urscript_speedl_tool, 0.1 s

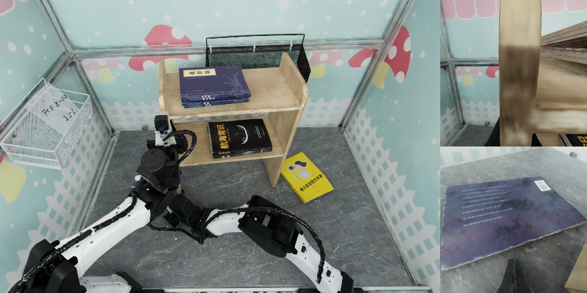R -220 854 450, -67 48 57, 60 -9 79, 0. L -164 486 522, -14 -20 97, 99 4 15, 13. Camera 877, -1 75 66, 100 2 0

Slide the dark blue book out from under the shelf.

speedl(in_tool([-0.069, -0.007, 0.018, -0.04, -0.10, -0.01]), a=5) # right
rq_move(255) # right
speedl(in_tool([0.000, 0.000, 0.000, 0.00, 0.00, 0.00]), a=5) # left
rq_move(255) # left
